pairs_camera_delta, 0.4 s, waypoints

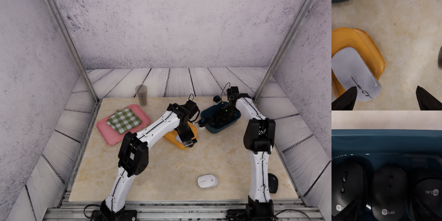R 348 40 1075, -16 41 90, 86 -39 34, 70. L 113 146 882, 28 58 76, 33 69 -65, 85. Camera 885, -1 -66 -75

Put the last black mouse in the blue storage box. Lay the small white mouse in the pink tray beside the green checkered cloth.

R: position x=+19 y=-24 z=-73 rotation rx=+0.8 ry=+0.6 rz=-0.1 grip=+16 | L: position x=+30 y=+37 z=-33 rotation rx=+1.0 ry=+0.2 rz=+2.6 grip=+1
